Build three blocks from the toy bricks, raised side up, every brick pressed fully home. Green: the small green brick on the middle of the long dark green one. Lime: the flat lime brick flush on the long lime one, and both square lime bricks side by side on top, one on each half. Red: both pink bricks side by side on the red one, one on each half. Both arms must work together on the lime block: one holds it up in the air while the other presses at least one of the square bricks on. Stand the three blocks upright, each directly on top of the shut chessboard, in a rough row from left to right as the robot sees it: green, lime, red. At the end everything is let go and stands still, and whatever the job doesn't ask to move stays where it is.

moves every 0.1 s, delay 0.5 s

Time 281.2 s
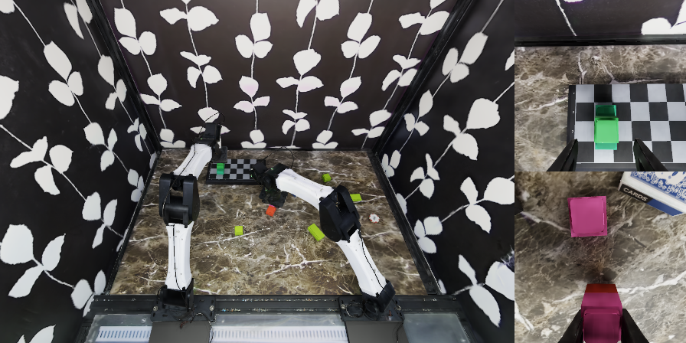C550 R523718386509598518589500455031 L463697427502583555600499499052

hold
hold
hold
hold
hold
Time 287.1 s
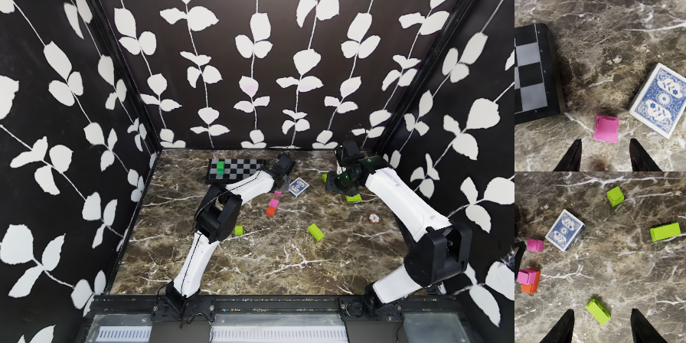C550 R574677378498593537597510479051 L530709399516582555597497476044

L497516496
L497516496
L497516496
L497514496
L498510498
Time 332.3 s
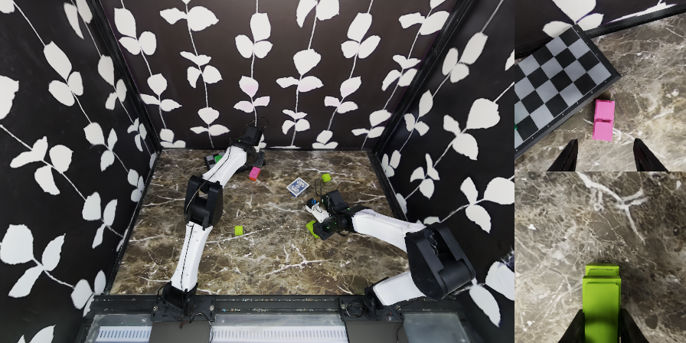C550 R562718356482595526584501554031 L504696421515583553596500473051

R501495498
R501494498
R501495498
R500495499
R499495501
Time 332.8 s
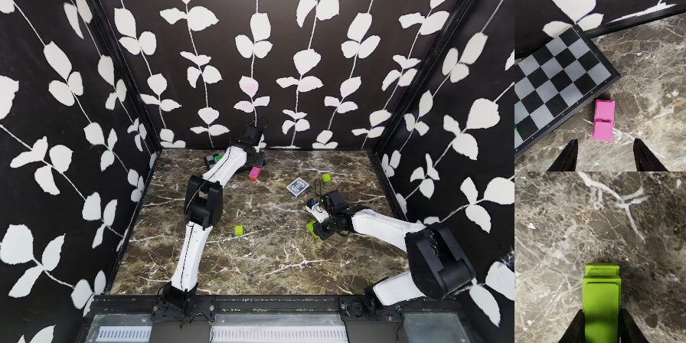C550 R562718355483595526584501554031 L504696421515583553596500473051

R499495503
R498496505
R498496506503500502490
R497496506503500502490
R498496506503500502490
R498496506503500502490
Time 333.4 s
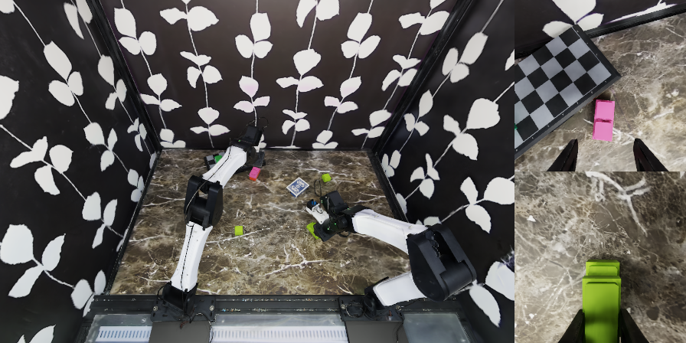C550 R563718353485596523584501554031 L504696421515583553596500473051

R498497506503500501490
R497497505
R498498504
R499499503
R499499502
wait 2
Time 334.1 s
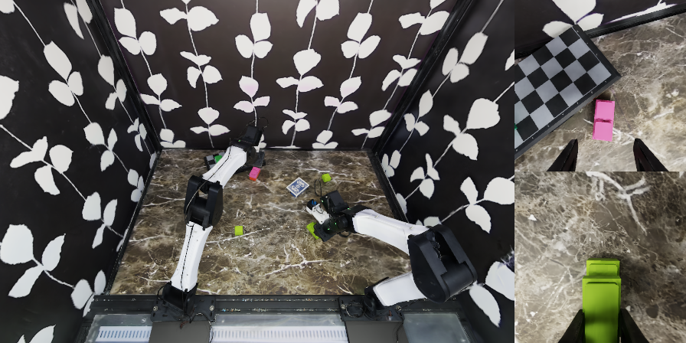C550 R562717354484596524584500554031 L504696421515583553596500473051

hold
R499500502
R498500504
R498500504
R499502502
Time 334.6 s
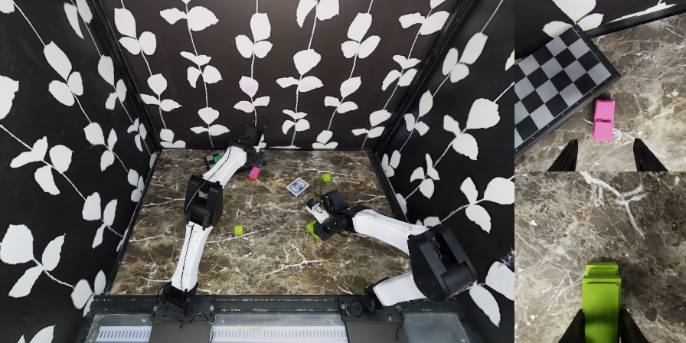C550 R562717355484595525584500554031 L504696421515583553596500473051

R501505499
R501506498
R501506498
R501506498
R501505498
R501503498
R500501499
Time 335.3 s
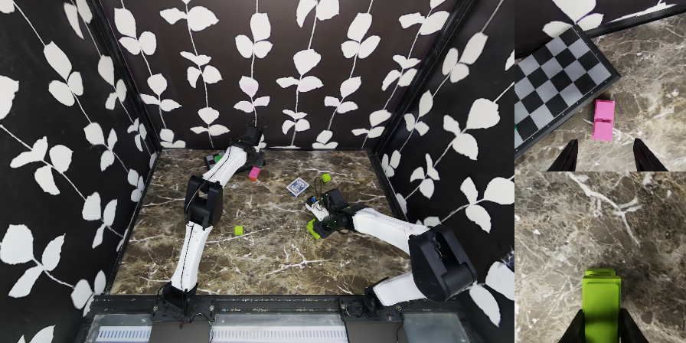C550 R561715356483595527584500554031 L504696421515583553596500473051

hold
R501503497
R502506496498500500490
R502508494497500499490
R503509493497500499490
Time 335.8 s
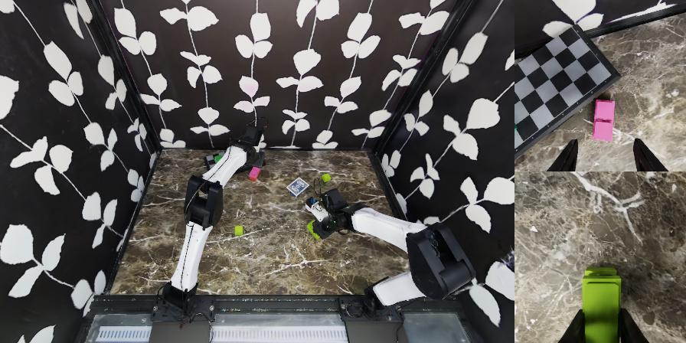C550 R561716356484595526584500554031 L504696421515583553596500473051

R502508495
R501507498500500500490
R501507498
R501506497
R502506495
R502506494
R503506494
R503506494
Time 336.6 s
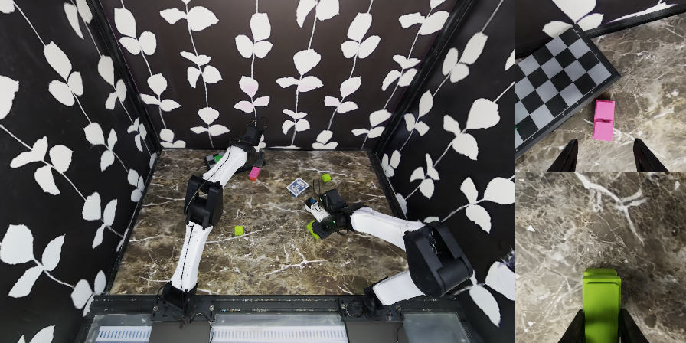C550 R561717356484595526584500554031 L504696421515583553596500473051

R502505495
R502504495
R502504493497500500490
R501505492496500500490
R501505490496500500490
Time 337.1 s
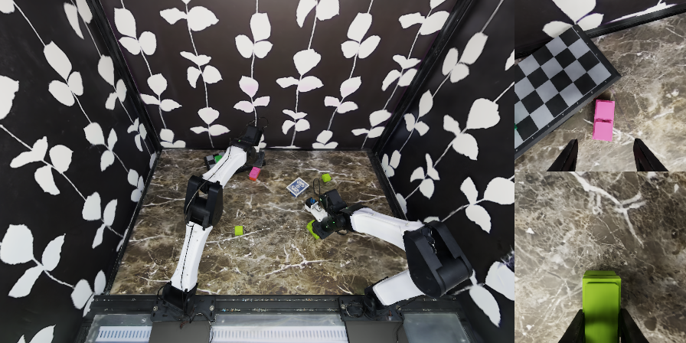C550 R561718357484595526584500554031 L504696421515583553596500473051

R501506487495499499490
R502507486495499499490
R502508484494499499490
R503510483493500498490
R504511482493500498490
R506515480491500497490
R509519477490500496490
R512523472488500494490
R514525469486500493490
R515527466485500493490
R515527466484500493490
R516528463483500492490
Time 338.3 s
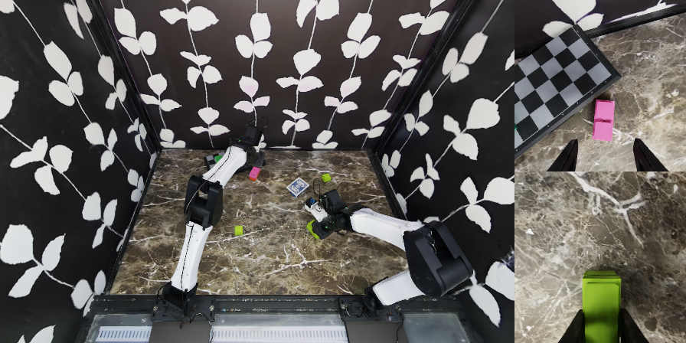C550 R561718357483595527585500553031 L504696421515583553596500473051

R517530461482500492490
R518531459481500491490
R519533456480500491490
R520534454479500490490
R520534453479500490490
R521534454479500490490
R520530456480500491490
R520530456480500491490
R520530456480500491490
R520530456480500491490
R520530456480500491490
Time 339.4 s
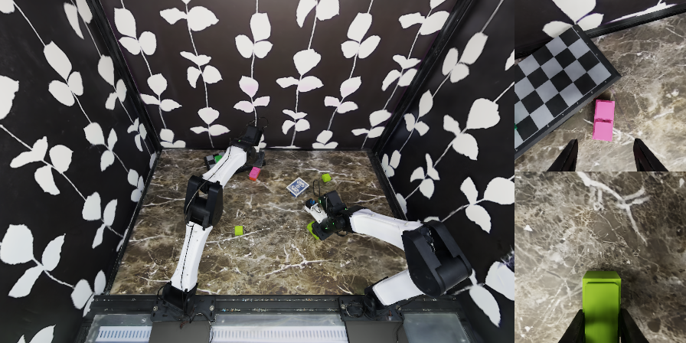C550 R561719356484595526585500553031 L504696421515583553596500473051

R520530456480500491490
R520530456480500491490
R515522467485500493490 L499503500503501498508
R510515478490500495490 L499507500507502497508
R505508488495500497490 L499509499510503496505
R502503496498500499490 L502495503514504495500
R501501499499500500490 L505476511516503494500
R501502497 L505473515522505491500
R501502497 L503479513525506490500
R502502497 L501485509521505492500
R502502497 L502485513519504493500
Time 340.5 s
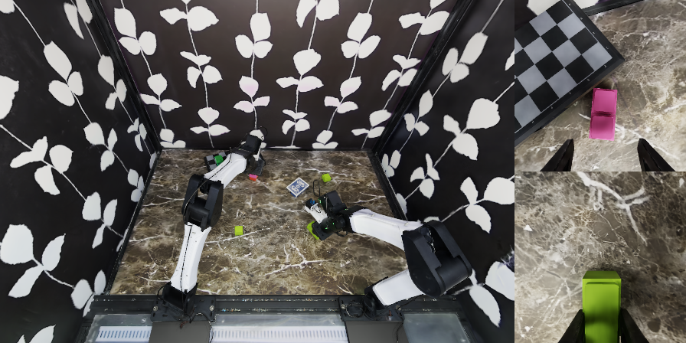C550 R561719356484595526585500553031 L502709417516584551596500471059

R501502497 L504479516518503493500
R501502497 L503481513516503494500
R502502497 L501484509513503495500
R501502497 L499485509512502496500
R501502497 L499486508511502496500
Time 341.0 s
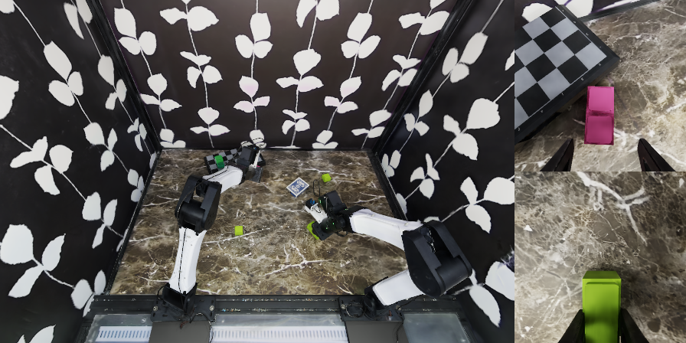C550 R561719356484595526585500553031 L503712418524574563594498466059

R502502497 L499489507510502496500
R501502497 L499489505509502497500
R501502497 L498489505507501498500
R501502497 L498489504505501499500
R502502497 L498489504504500499500
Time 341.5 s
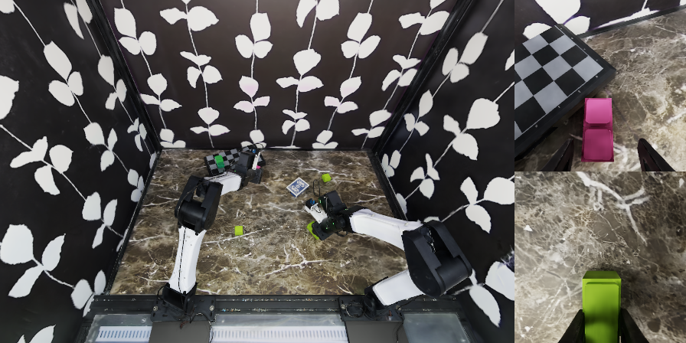C550 R561719356484595526585500553031 L504713420529565570593498463059

R502502497 L498490503504500499500
R501502497 L498490503503500499500
R501502497 L497491502
R502502497 L498492501
R502502497 L499493500
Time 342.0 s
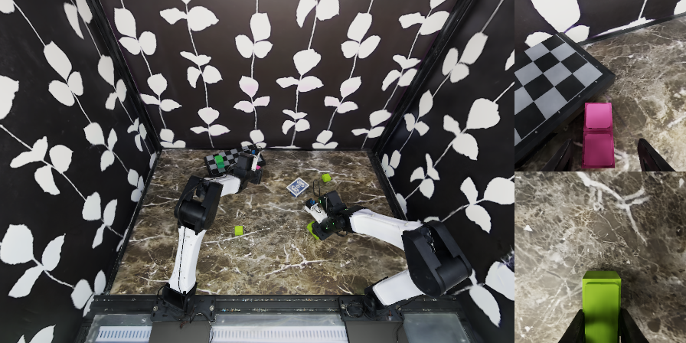C550 R561719356484595526585500553031 L504713420531562572592498462059

R501502497 L501493500
R501502497 L501493500
R502502497 L501495500
R501502497 L501498500
R501502497
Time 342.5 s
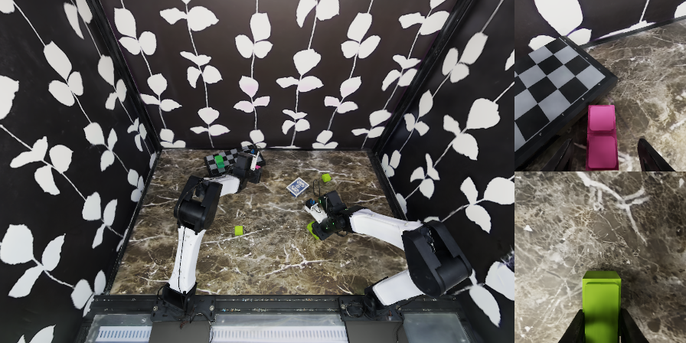C550 R561719356484595526585500553031 L503712421531561573592499462059

R502502497
R501502497
R501502497
R501502497
R502502497
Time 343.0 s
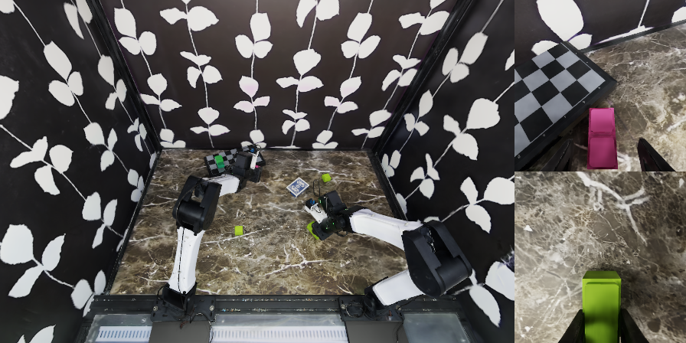C550 R561719356484595526585500553031 L504710421532559574592499462059

R502502497
R502502497
R501502497
R501502497
R501501498
R501501498 L500507502
R501501498 L500512505
R501501498 L501516506
R501501498 L501517506
R501501498 L500520506
R501501498 L500519506
R501501498 L500518506
R501501498 L500518507
R501501498 L500517506
R500501498 L500517506
R500501498 L499514506
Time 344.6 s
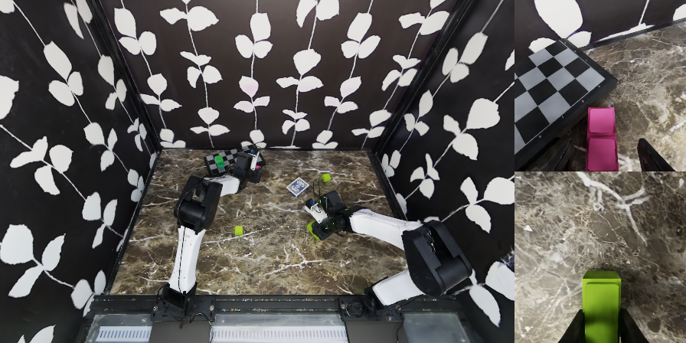C550 R561719356484595526585500553031 L504713422532560574592498461059

R501501498 L499512505
R501501499 L499511505
L499510505
L498511505
L499511504
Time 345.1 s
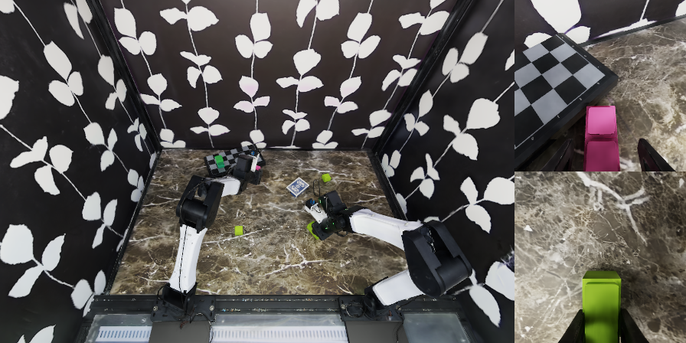C550 R561719356484595526585500553031 L504715422532559574592498461059

L498510503
L498506502
R501501499 L499501502
L500498502
hold
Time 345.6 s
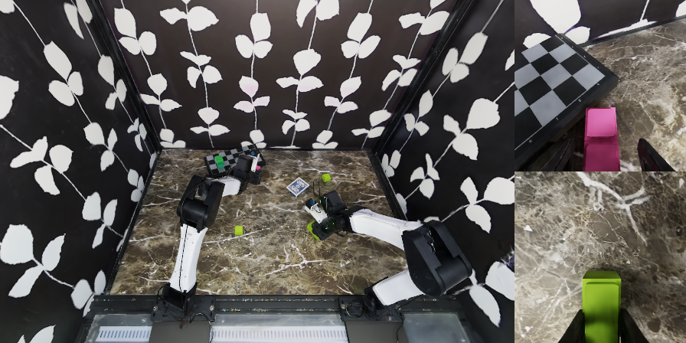C550 R561719356484595526585500553031 L504717423532559574592498461059

hold
hold
hold
L500501499500500500460
L500501499500500500460
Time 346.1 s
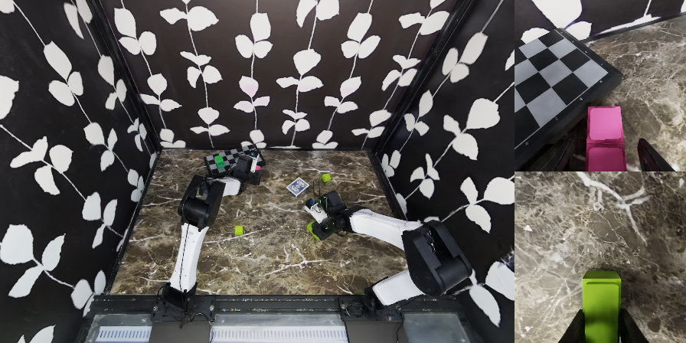C550 R561719356484595526585500553031 L504718424532559574592499462059

L500501499500500500475
L500501499500500500487
L500501499500500500487
L500501499500500500487
hold
hold
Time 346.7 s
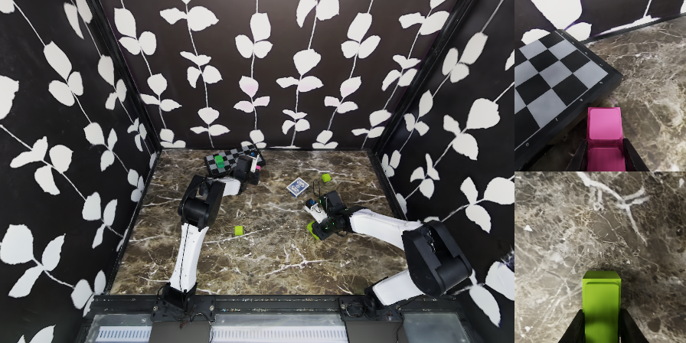C550 R561719356484595526585500553031 L504718424532559574592499462030

hold
L500502498
L500502498
L500502498
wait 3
L500494499
L500489498
L501478497
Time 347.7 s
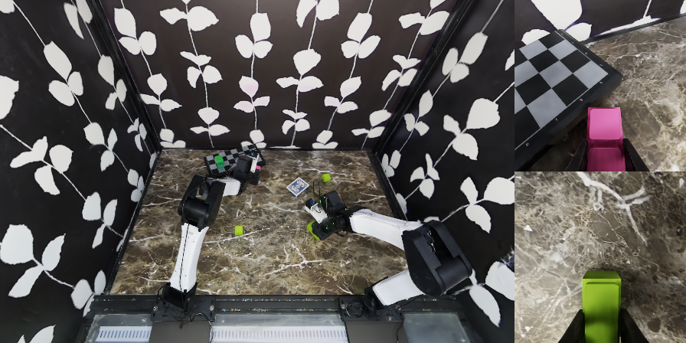C550 R561719356484595526585500553031 L504718424532559574592499462031

L501467495
L500460496
L499453499
L499448513502493499490
L498444525503487499490
L496451538504481499490
L493467542502478499490
L491494532498480501490
L488517528493479502490
L487523525492479502490
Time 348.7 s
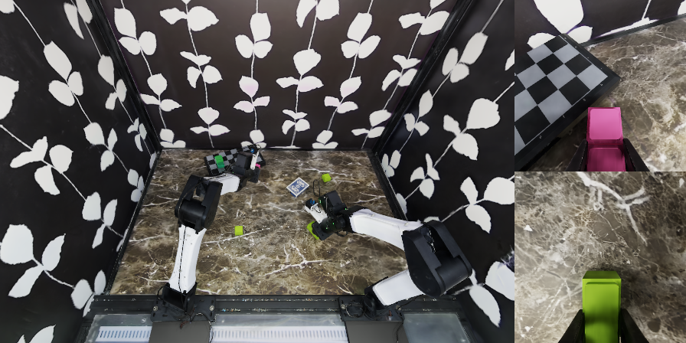C550 R561719356484595526585500553031 L504708425529561574593498464031

L489514526495480501490
L490513516497484501490
L491513508497488501490
L494515503498491502490
L496510502499493501490
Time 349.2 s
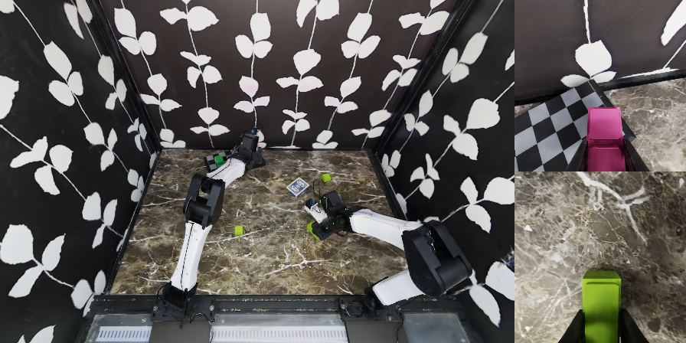C550 R561719356484595526585500553031 L504701443513557581599498485031

L498508500499495501490
L498504500500496500490
L499503501501497500490
L499506501501497500490
L499508501501497501490
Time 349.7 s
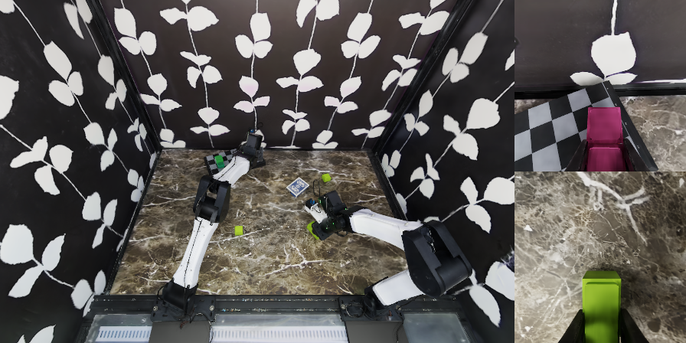C550 R561719356484595526585500553031 L502707448503560580600499498031

L499511500500497501490
L499511500
L499509499
L499507499
L499505500
